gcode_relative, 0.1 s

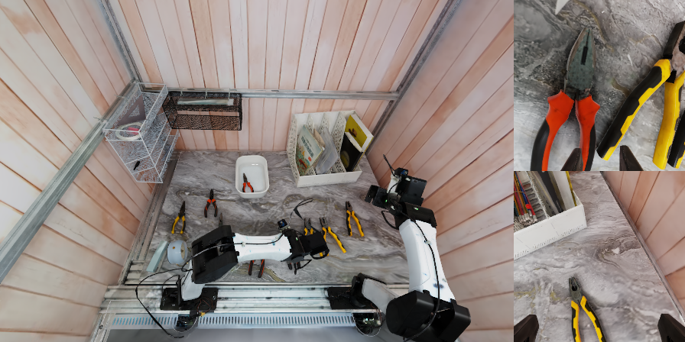R 303 -417 225, 68 -27 -68, -37 -93 0, 89. L 168 -97 53, 39 -20 -90, 34 -88 34, 26. Camera -121 73 892, 63 -1 -78, -1 -100 1

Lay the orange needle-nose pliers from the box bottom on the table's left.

T1 G91 G1 X0.0 Y0.0 Z0.0 A0.0 B0.0 C0.0 S89.6
T2 G91 G1 X19.0 Y11.6 Z8.5 A1.4 B0.9 C-0.6 S27.2
